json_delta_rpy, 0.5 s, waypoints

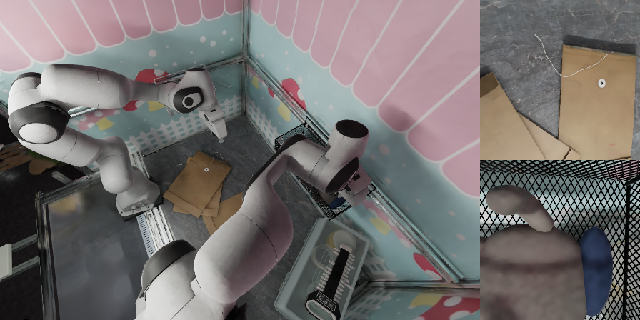R 641 -209 433, 12 -18 -98, -1 -98 18, 54. L 419 229 346, 0 -42 -91, 1 -91 42, 66. Camera 232 -302 1087, 25 44 -86, 87 -49 0

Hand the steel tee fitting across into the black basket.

{"right": {"position": {"x": 17.6, "y": 0.7, "z": -44.7}, "rotation": {"roll": 0.1, "pitch": -0.6, "yaw": -0.9}, "grip": 0.17}, "left": {"position": {"x": -0.1, "y": 0.2, "z": -0.2}, "grip": 0.85}}
